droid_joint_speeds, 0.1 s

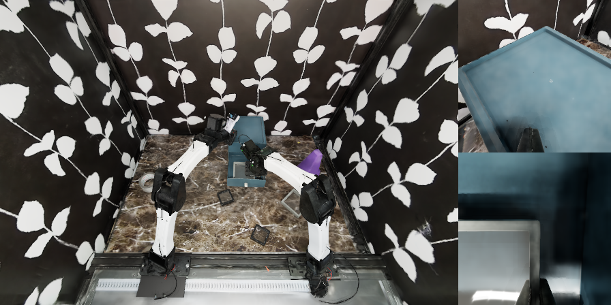R joints 34 117 99 -57 11 34, 397 -80 106, 32 -2 -95, -4 -100 1, 8. L joints -22 122 111 -17 16 10, 554 19 236, 66 -59 -46, -67 -75 0, 0. Camera -113 52 907, 62 -1 -78, 0 -100 1

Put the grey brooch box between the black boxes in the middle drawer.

[0.00, 0.00, 0.00, 0.00, 0.00, 0.00, 1.00, 0.00, 0.01, 0.03, -0.03, 0.00, -0.01, 1.00]
